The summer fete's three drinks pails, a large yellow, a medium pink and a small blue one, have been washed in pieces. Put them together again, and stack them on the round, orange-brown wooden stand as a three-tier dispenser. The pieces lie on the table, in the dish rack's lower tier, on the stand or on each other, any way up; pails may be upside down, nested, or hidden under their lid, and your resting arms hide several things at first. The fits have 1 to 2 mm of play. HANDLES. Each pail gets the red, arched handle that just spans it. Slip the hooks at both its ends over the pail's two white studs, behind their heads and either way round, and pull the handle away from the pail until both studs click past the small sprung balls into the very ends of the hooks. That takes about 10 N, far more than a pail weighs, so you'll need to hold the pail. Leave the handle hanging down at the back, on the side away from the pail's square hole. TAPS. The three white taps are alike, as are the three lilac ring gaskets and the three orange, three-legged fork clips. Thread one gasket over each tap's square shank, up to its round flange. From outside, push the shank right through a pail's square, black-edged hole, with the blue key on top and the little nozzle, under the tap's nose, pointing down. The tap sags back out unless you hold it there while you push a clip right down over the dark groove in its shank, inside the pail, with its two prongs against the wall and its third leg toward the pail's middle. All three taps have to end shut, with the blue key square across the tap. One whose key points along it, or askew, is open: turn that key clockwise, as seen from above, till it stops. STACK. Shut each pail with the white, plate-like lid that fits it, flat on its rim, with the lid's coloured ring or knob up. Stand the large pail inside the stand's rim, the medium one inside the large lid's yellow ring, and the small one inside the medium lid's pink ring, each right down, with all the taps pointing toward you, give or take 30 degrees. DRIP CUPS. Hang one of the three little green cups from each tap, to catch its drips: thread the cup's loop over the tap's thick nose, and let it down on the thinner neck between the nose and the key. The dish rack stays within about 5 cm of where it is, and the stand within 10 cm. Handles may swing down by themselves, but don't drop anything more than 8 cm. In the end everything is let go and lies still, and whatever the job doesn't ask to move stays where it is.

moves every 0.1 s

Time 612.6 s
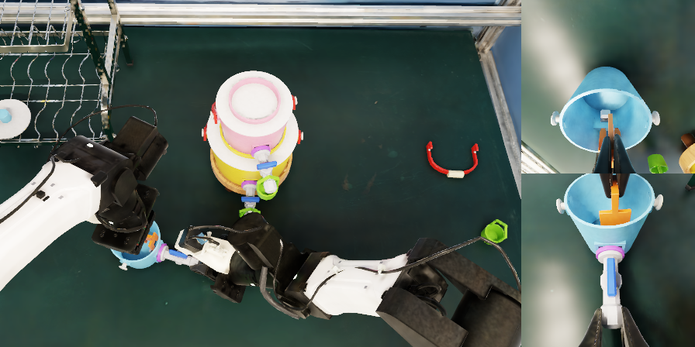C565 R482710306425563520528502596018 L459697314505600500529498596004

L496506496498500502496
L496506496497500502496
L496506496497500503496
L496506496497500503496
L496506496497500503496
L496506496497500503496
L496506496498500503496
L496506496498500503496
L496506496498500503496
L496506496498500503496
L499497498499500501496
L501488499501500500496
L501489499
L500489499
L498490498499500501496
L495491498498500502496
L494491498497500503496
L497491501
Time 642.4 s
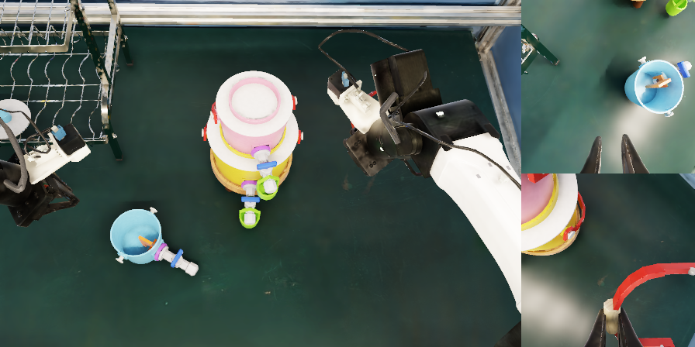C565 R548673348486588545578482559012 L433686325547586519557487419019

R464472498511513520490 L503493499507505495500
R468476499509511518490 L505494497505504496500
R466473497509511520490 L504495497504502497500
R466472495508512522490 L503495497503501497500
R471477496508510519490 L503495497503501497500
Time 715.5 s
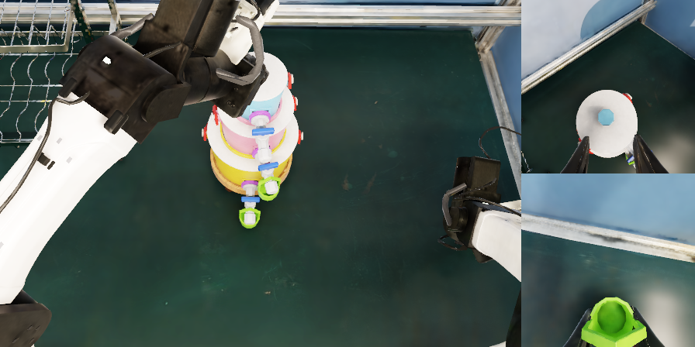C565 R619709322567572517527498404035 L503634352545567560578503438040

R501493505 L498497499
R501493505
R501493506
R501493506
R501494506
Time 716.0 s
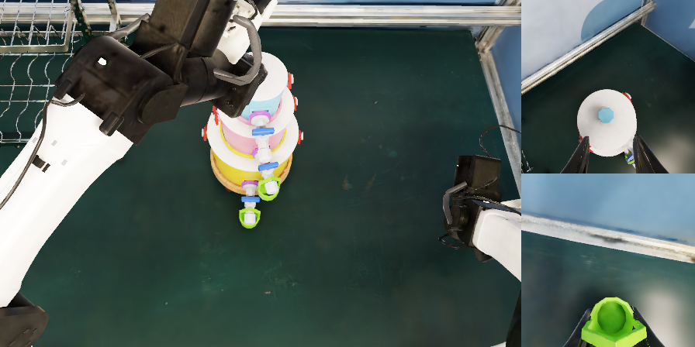C565 R619708323567572518527498404035 L503633352545566560578503438040

R500496504
R500498501
hold
hold
hold
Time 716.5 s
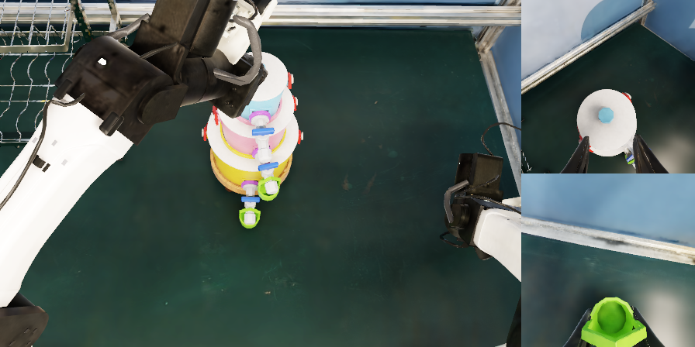C565 R619707323567572518527500404035 L503633352545566560579503438040

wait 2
R488495509500495500490 L487502502500502499500
R477490517500490500490 L473504503499504499500
R476489518500489500490 L471501503500504498500
R471486520500487499490 L470495501503506497500
R468487517499486499490 L473495496504509496500
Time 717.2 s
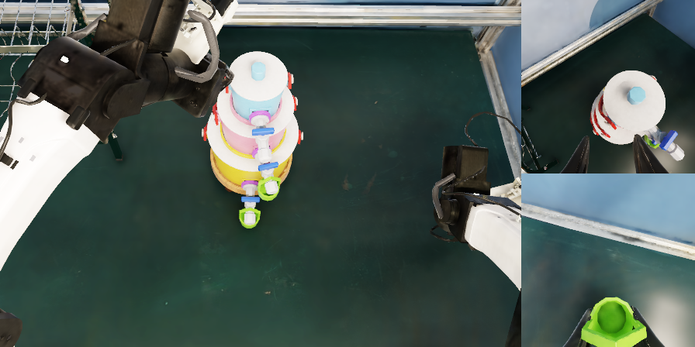C565 R612704329565572527538500407035 L491637353544569558579500439040

R462485519499484499490 L470500494504511496500
R471488514499487499490 L477498498504509496500
R471488512499488499490 L479499496505510495500
R467488511498487499490 L480501492506511495500
R459485513499484499490 L473505488506511495500
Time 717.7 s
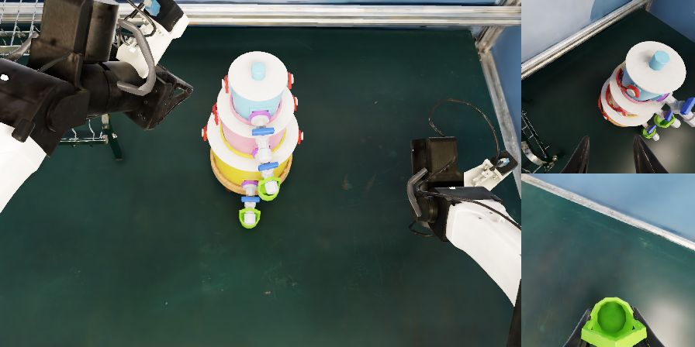C565 R598698335559571538554500416035 L476642350550567555576497435040

R468487511499487499490 L479499492507509495500
R469487507499487499490 L482498490508510495500
R466487505499487499490 L483501487509511494500
R458484506499484499490 L476507483508511494500
R466486506500487499490 L482503487508509495500
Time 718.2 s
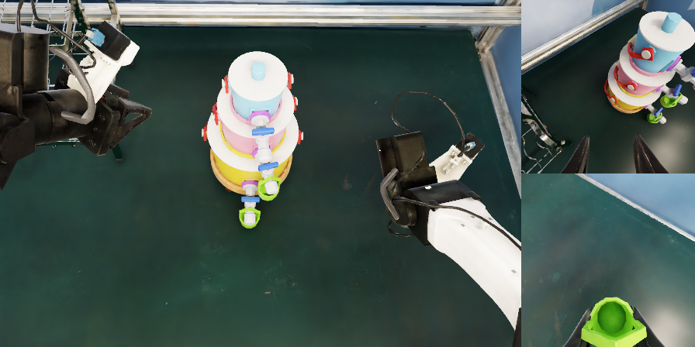C565 R585693338552571548568500426035 L464647345555563555573495432040

R467486503499487499490 L486502485509510495500
R465487500499486499490 L487504481511511494500
R458484500499484499490 L480510477510510494500
R467486500500487499490 L486504482510509495500
R467486498500487499490 L493500485510509495500
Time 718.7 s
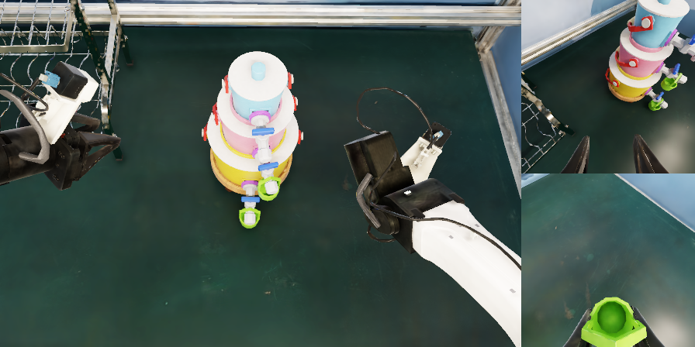C565 R570687338542570558581500441035 L453653336561556556570495429040

R465486495499486498490 L496500486510510496500
R458483494500484498490 L493505483509509496500
R467486495500488499490 L496502487508508497500
R469486493500488499490 L501498492507507497500
R468486491500487498490 L505493497506506498500
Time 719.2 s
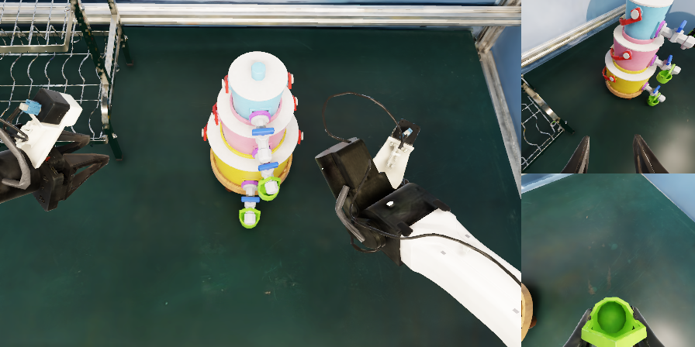C565 R557681336532570564590500456035 L450655331565550557567498426040

R460483489500484498490 L505494499505505498500
R469486492500487499490 L505495499503504499500
R470486492500488499490 L504496499503504499500
R467487490500486499490 L504497499502504499500
R458485487501483499490 L503497499502503499500
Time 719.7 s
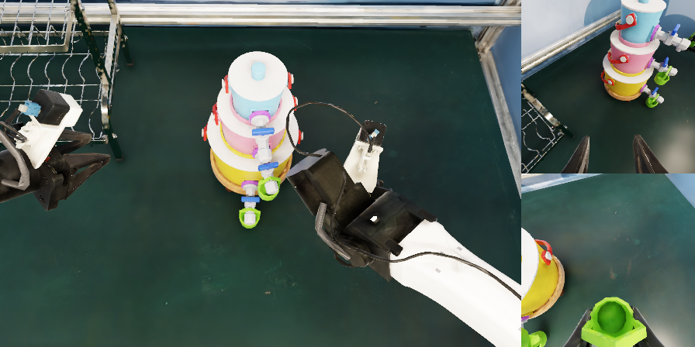C565 R543676332520569569596499474035 L451654331567548557565499424040

R467487490501487499490 L502498500
R468488491501488499490
R465489492500487499490
R456489491501484499490
R466494494500488499490
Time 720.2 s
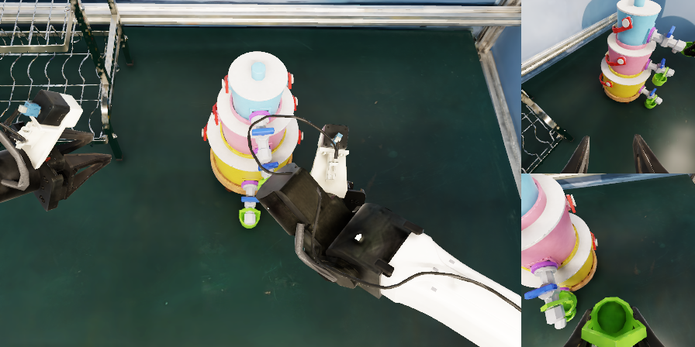C565 R529669327506567574600501491035 L451654331568547556564500423040

R466500496499488498490
R465502497499489497490
R461501497500488498490
R465501497500490499490
R471501500500492499490
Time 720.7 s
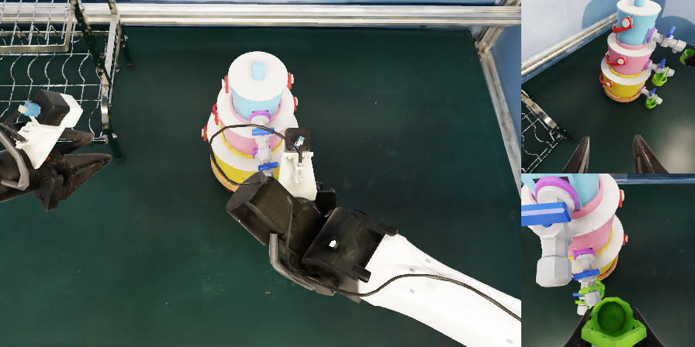C565 R519668325499568573600498503035 L451654331568547556564500423040

R474500502501493500490
R476501502501493500490
R480502502501494500490
R483501505501496500490
R485501508501497501490
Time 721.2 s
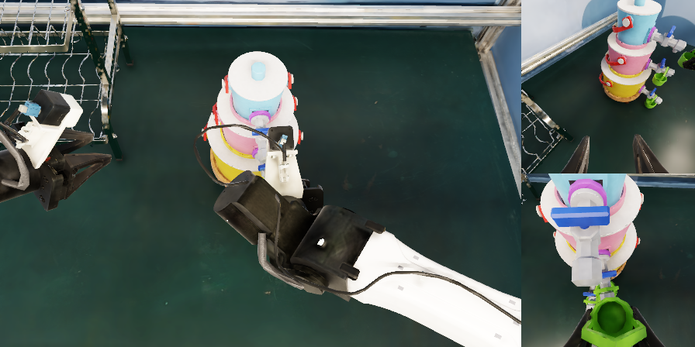C565 R514668326495568573600497509035 L451654331568547556564500423040

R486501510
R487502511
R488502511
R490502510
R492502508
